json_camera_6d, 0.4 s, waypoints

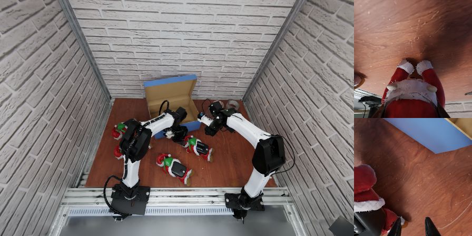R 197 87 901, -21 42 88, 66 -60 45, 29. L 48 146 892, 41 67 62, 35 -74 57, 48. Camera 886, 4 -61 -79
{"right": {"position": [0.197, 0.087, 0.901], "rotation": [-0.717, -0.680, 0.155, 0.665, -0.598, 0.448], "gripper": 0.029}, "left": {"position": [0.048, 0.146, 0.892], "rotation": [-0.845, 0.020, 0.534, 0.345, -0.743, 0.574], "gripper": 0.048}}

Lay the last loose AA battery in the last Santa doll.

{"right": {"position": [0.245, 0.027, 0.974], "rotation": [-0.311, -0.893, 0.327, 0.944, -0.249, 0.219], "gripper": 0.030}, "left": {"position": [0.048, 0.146, 0.892], "rotation": [-0.846, 0.020, 0.534, 0.345, -0.742, 0.575], "gripper": 0.043}}
